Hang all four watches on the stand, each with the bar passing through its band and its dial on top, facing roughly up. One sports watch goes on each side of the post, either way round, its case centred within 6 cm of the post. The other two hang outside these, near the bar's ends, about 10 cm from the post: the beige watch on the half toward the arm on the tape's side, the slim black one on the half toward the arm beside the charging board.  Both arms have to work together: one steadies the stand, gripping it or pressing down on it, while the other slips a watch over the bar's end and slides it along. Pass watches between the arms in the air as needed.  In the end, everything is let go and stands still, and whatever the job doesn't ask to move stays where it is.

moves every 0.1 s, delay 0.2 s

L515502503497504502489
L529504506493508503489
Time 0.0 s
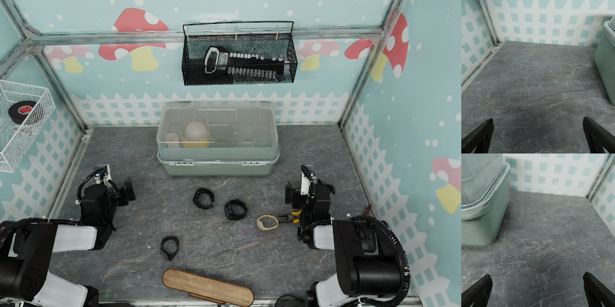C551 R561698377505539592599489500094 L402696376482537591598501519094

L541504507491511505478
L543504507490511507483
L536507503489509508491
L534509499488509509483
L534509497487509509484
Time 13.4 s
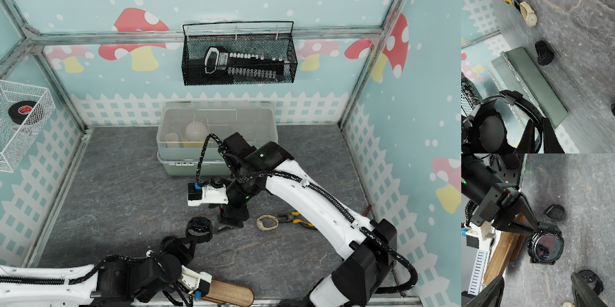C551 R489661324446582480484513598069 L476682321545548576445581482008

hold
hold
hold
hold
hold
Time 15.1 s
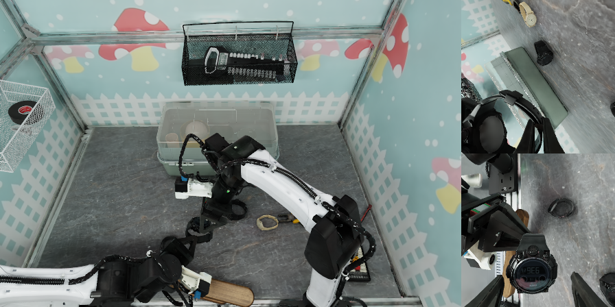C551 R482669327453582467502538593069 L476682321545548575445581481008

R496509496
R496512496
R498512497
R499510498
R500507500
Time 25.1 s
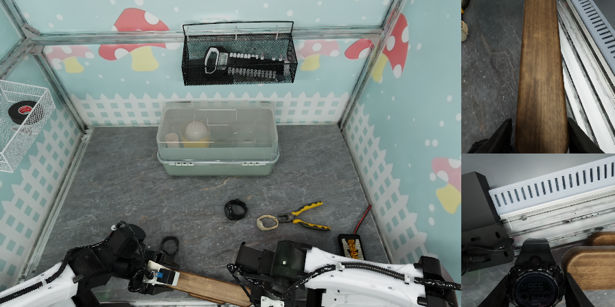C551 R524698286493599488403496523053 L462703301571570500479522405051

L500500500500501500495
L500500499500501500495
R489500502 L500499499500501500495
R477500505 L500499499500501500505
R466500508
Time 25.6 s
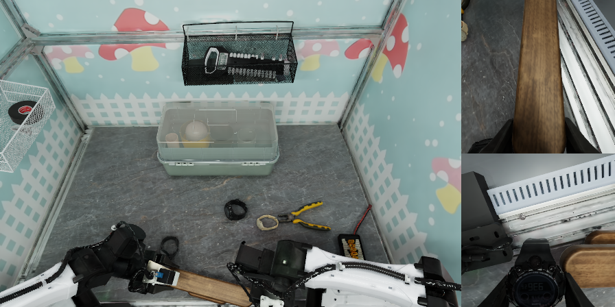C551 R524698286493599488403495523053 L462703301571570500479522405050

R462500509
R461500508
R462499507501500503500
R473500504
R477501503
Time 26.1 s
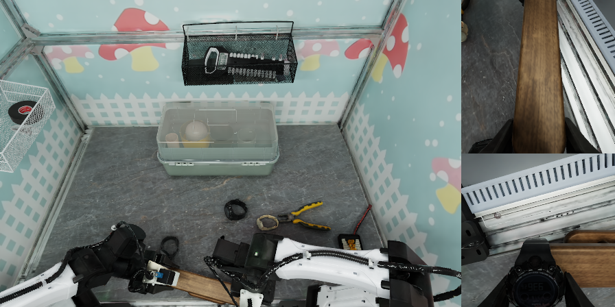C551 R510698290494599488403497522053 L462703301571570500479522405050

R480500502
R479500502
R483501501
R487502500501500500500
R489503500502500499500
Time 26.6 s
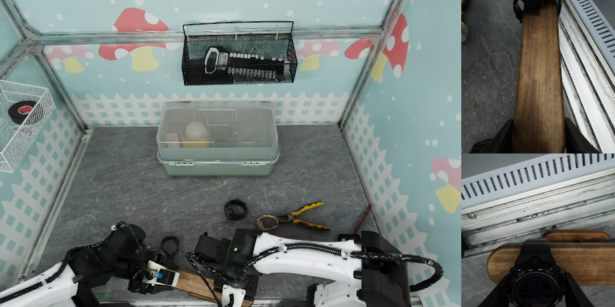C551 R501698292493599489403496522053 L462703301571570500478522405050

R489503500
R490504502504501499500
R491504503505501499500
R492504503505501499500
R493503504505501499500
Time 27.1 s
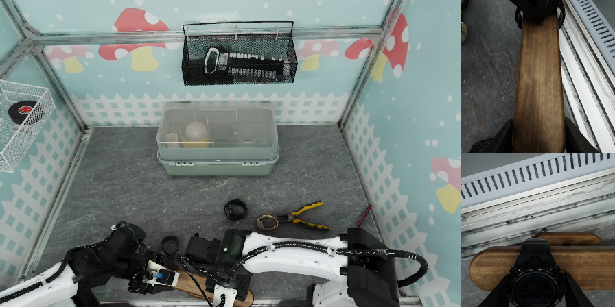C551 R497699291493599489403496522053 L461703301571570500478522405050

R496502504504501499500
R498502503504500499500
R499502502503500499500
R500502502503500499500
R500502502
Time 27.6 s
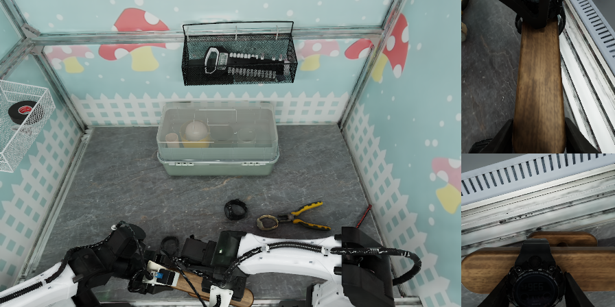C551 R496699292493599491403495522053 L461703301571570500478522405050

R500502502
hold
hold
hold
hold
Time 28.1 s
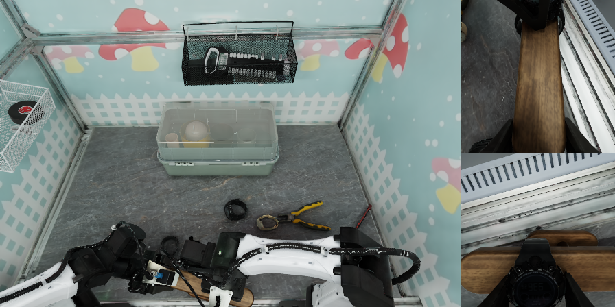C551 R496699292494600493403495522053 L461703301571570500478522405050

R500501501500500500514 L501499500500500499519
R500501500500500500512 L501499500500500499519
R501501500500500499508 L500500501500500500513
R504502499
R503502499 L500501502
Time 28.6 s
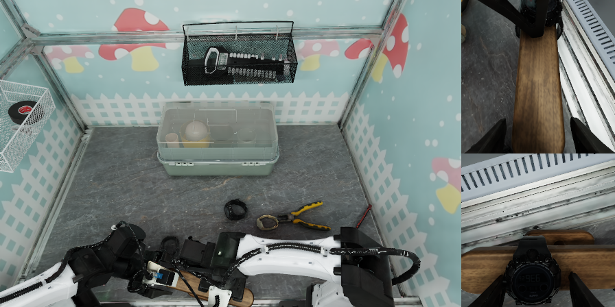C551 R495699292493600494403494522065 L462703300572570498477521405068

R503502499 L500500502
R505487503499501498500 L494485504500497500500
R506472507499502498500 L488470505499496500500
R508470517496506498500 L489463509493490501500
R509474526494509499500 L492466507487487501500
R514489530492511498495 L496481505480485502500
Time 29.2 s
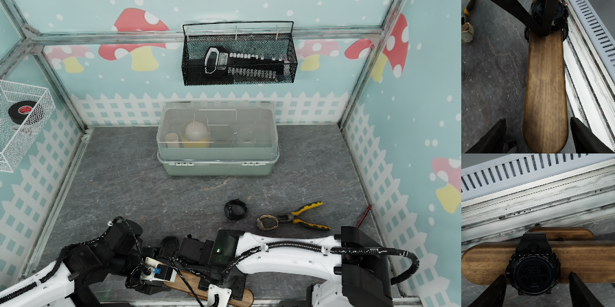C551 R494694295493600494403495525065 L460694304573568503483522404068

R515498527490510498495 L499491506476482503500
R512502524489510500490 L503492509475481502500
R509501524489510502491 L506488512477479501500
R506499525489511504490 L508484516478478499500
R504498526490511505493 L508483518479477499500
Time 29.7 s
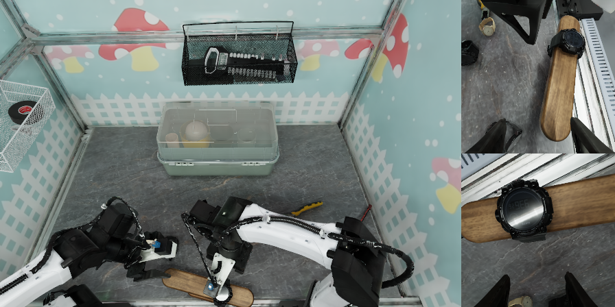C551 R501694311496599487411502545051 L462686309571570502506496400068

R504498526490511507491 L509481520479477498500
R503497526490511508494 L509480522479477498500
R503496526491512509492 L510480523479477497500
R501496527491512510495 L510480523479477497500
R502495527493511511492 L510481523479477497500
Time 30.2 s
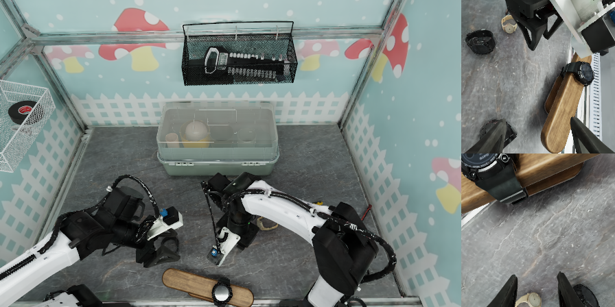C551 R504696324490597480420504560038 L465679317572569505529476408068

R501494528494510512494 L509482524479477497500
R502493529496510513500 L509483525479477497500
R501493530497509513500 L508484525479477497500
R502492531499509514500 L508485526479477497500
R502492532500508514500 L508486526479477497500
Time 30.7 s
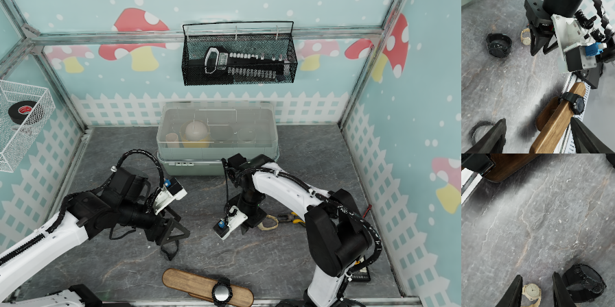C551 R508697337477595477433502574030 L470670328574567509552452429068

R503492533501508514500 L507488526479477497500
R503492531502507514500 L506490524481478497500
R500492523502504512500 L504493518485483498500
R498498516502503511500 L501497512490488499500
R495502513502502509500 L499501507494493500500
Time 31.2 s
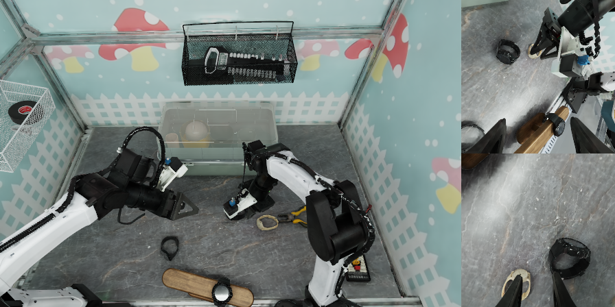C551 R513697349466592481442496582030 L474664337574566512563437455068

R495505512502502509500 L498503505497495500500
R496507509501502508500 L498503504498497501500
R498506507501502507500 L498503504
R497505505500501507500 L498502504
R497505505500501507500 L498502504
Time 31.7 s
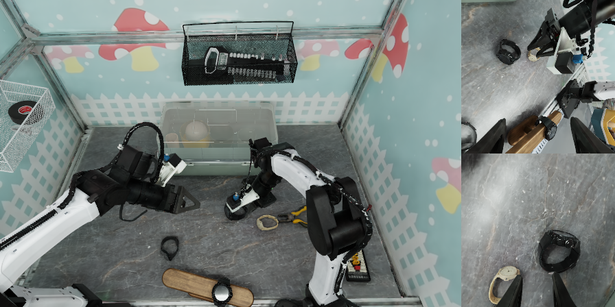C551 R513699353462591484445491583030 L474664337574566512564435460068

R497506504500501507500 L499500503
R498505503500501506500 L499500502
R497502502500501506500
R496499501500500505500
R496498499499500505500
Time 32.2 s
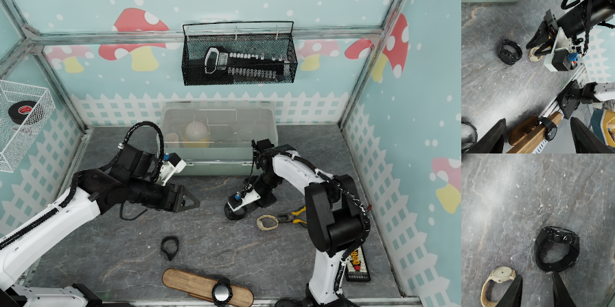C551 R513702355460591486446489584030 L474665338574566512565435461068

R496498498499500505500
R496498498499500505500
R497498498499500505500
R497498498499500504500
R498499499
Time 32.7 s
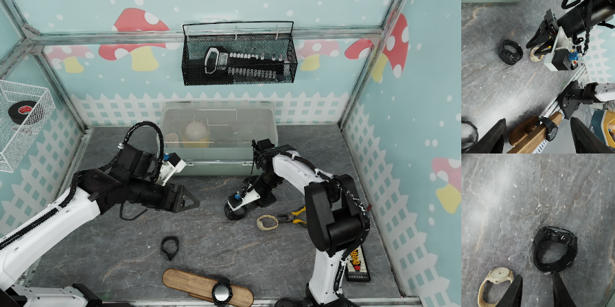C551 R512702355458590486447489584030 L473665338573567513565435461068

R498499499
hold
hold
hold
hold
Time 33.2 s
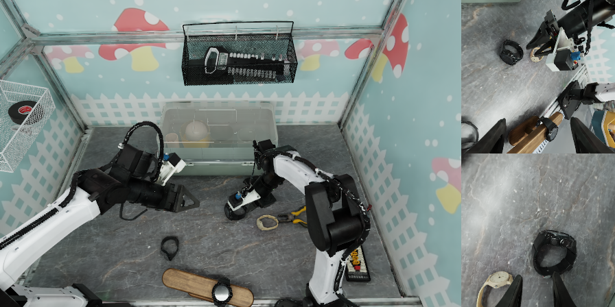C551 R512702354456588485447488584030 L473665338573567513566435461068

R500509500501499499500
R499518500
R498524499502498499500
R497525501502498499500
R497522503503498499500
R497515504503498499500
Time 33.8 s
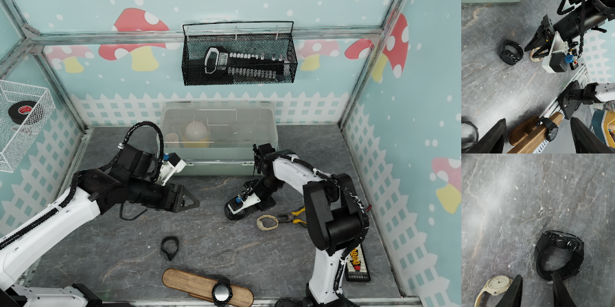C551 R512707353456588484446488584030 L473665338573567513566435461068

R497512503503498499500
R496511502502498498500
R496513500
R497514499
R498514499
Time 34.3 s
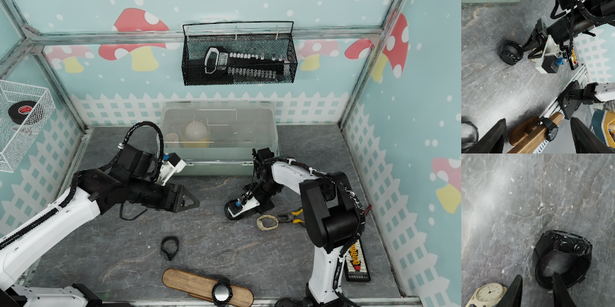C551 R511711354456589486446486583030 L473665338573567513566435461068

R498513500
R498510500
R499508500
R500506499
R500505499
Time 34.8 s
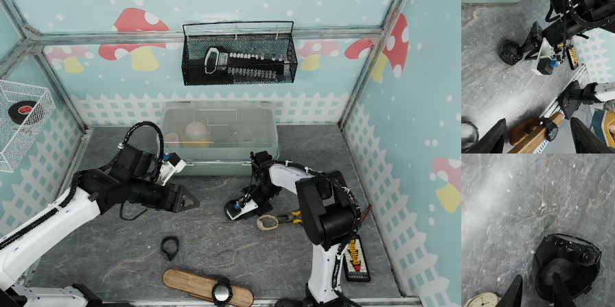C551 R511714354456589486445485582030 L473665338573567513566435461068

R500505499
R500504499
R501504499
R501503500
hold
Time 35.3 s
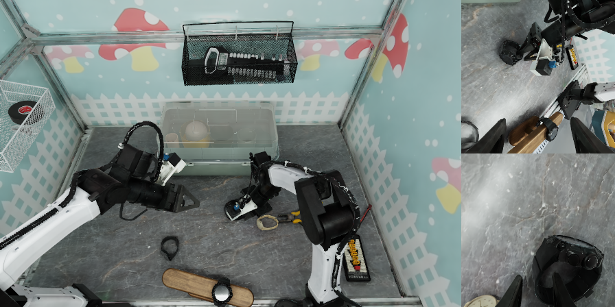C551 R510715354457589486444486582030 L473665338573567513566435461068

hold
hold
hold
hold
R500499501500500501495
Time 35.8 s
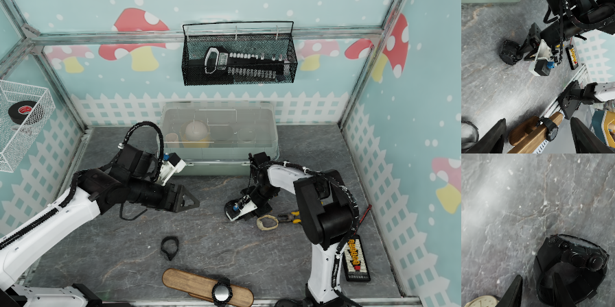C551 R511716354458590486444487582029 L473665338573567513566435461068

R500499500500500501495
R500499500500500501492
R500499500500500501492
R500499500500500501492
R500499500500500501492
R500499500500500501492
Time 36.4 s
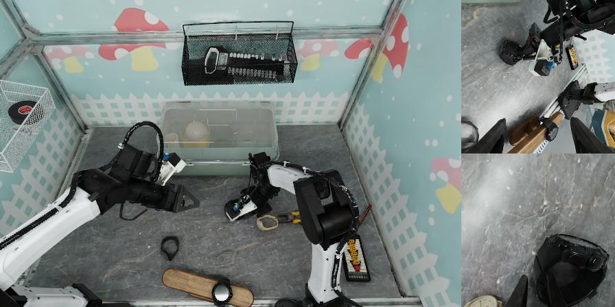C551 R511716354458590486444487582015 L473665338573567513566435461068

R499499500500500501494
R499499500500500501495
R499499499500500500495
R499499499500500500495
hold
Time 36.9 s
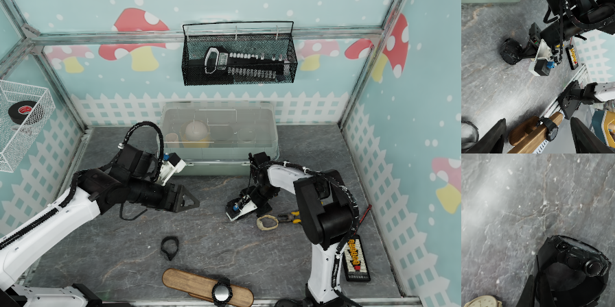C551 R511716354458590486445487582003 L473665338573567513566435461068

hold
hold
R499484500500500501506 L505496510495496498500
R499469500 L510493521490492497500
R498469501 L510493520490493497500
R492457502505502507500 L512494519489492496500
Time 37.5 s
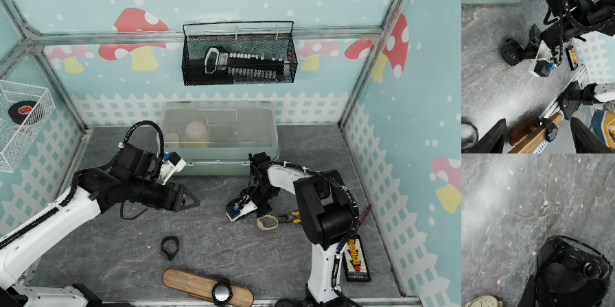C551 R511715353458590484444489582003 L474664341573567513566434464068

R487451499507504513500 L513494518489491495500
R488459497506503512500 L511494514491493495500
R485460495506504515500 L515502511493495496500
R481462495507505518500 L519508506496497497500
R479459494508504521500 L517507504497498497500
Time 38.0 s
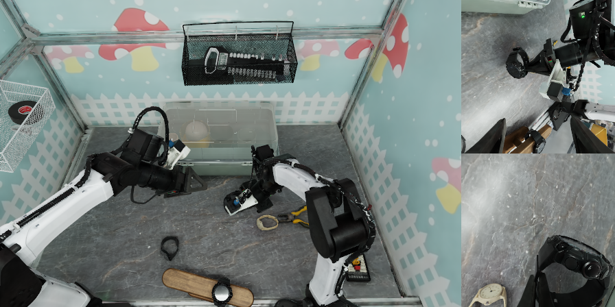C551 R508701352448585492449477583003 L478663349574566514567429478068

R477454498511503522500 L513503502499499497500
R477456502511502521500 L507500501
R479463502509500518500 L505501501
R482469501507499515500 L504502499
R485473500506499513500 L504502499
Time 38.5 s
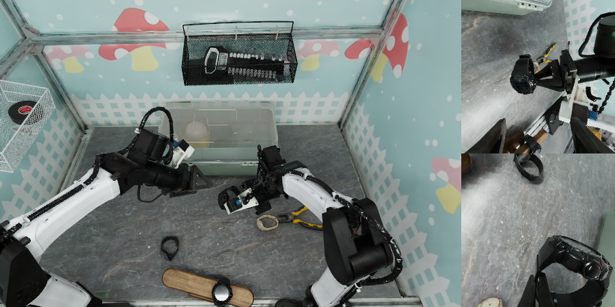C551 R503691350432574500458462583003 L481664351575565514566428479068

R487475499506499511500 L503503498
R489476500506499510500 L502504498
R489476501506499509500 L501504498
R490478501506499508500 L500502499
R491479500506499508500
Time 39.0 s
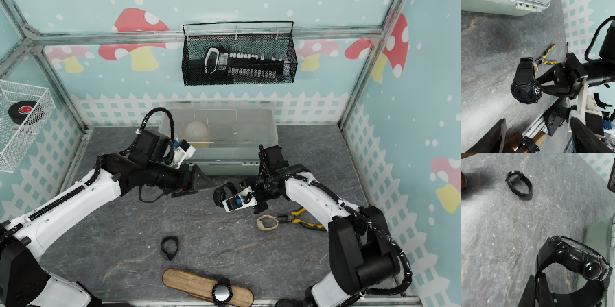C551 R500686349425567501462456581003 L482664350576564514565427480068

R491480499506499508500
R493482500505499506500
R494484501505499505500
R494486502505499504500
R495486502505499504500
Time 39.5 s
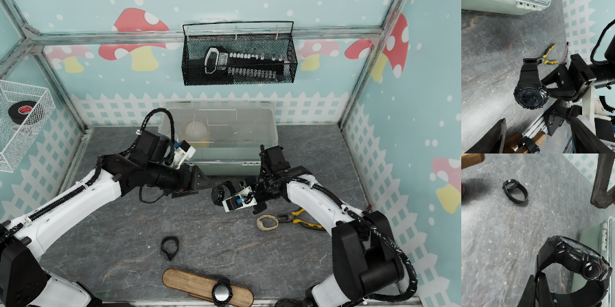C551 R499683348423563502464453581003 L482664350576564514565427480068

R495486502505499504500
R495486502505499504500
R496488502504500503500
R497492502503500502500
R498497502
hold
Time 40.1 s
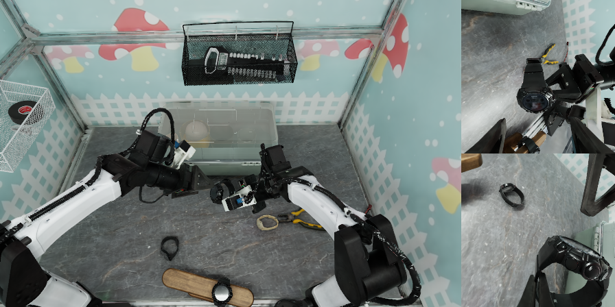C551 R498680349421561504465449579003 L482664350576564514565427480068

hold
hold
hold
L505505502497503500500
L510510503493505500500
L514512503491507500500
